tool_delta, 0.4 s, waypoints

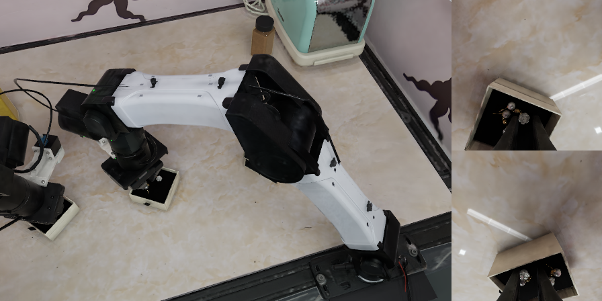R -155 662 343, 2 100 0, 66 -1 75, 18. L -320 664 288, 4 97 25, 99 -1 -16, 18. Camera 700, 0 85 53, 100 0 0

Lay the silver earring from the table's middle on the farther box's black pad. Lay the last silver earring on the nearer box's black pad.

R480514450500500500521 L489490432501501500532
